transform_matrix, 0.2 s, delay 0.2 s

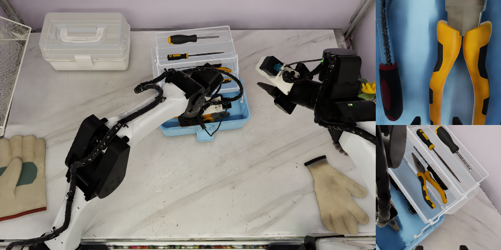R 396 -187 236, 63 56 -53, 77 -51 37, 29. L 401 -2 45, 28 2 -96, -95 -13 -28, 21. Camera 1 4 855, 41 0 -91, 0 -100 0
right matrix: 0.064 0.773 0.631 0.396 0.646 -0.514 0.565 -0.187 0.761 0.371 -0.532 0.236; gripper: 0.029
left matrix: 0.126 -0.951 0.282 0.401 -0.992 -0.126 0.016 -0.002 0.021 -0.282 -0.959 0.045; gripper: 0.021

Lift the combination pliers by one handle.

right matrix: 0.063 0.774 0.630 0.395 0.646 -0.513 0.566 -0.187 0.761 0.371 -0.532 0.236; gripper: 0.031
left matrix: 0.126 -0.953 0.275 0.401 -0.992 -0.126 0.016 0.000 0.020 -0.275 -0.961 0.039; gripper: 0.020
